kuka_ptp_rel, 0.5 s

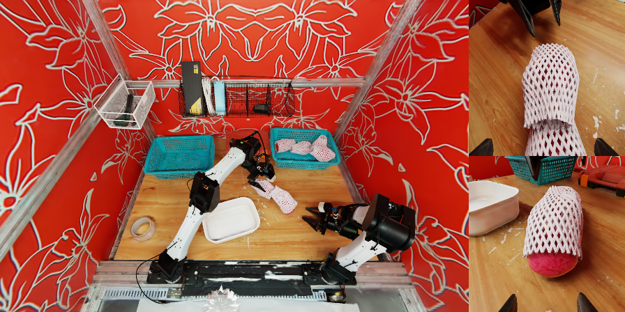R joints -34 98 29 -43 -77 -109, 223 -258 58, 48 85 -21, 86 -51 -6, 46. L joints -35 145 141 -78 50 101, 344 -92 123, -36 -68 -63, -71 64 -28, 82. Camera -126 57 875, 64 1 -77, 1 -100 -1

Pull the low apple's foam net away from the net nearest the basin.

R: GRIP(45.2)
L: PTP_REL {A1 -5.11, A2 -2.96, A3 -12.55, A4 15.22, A5 -4.43, A6 -11.69}
L: GRIP(81.3)
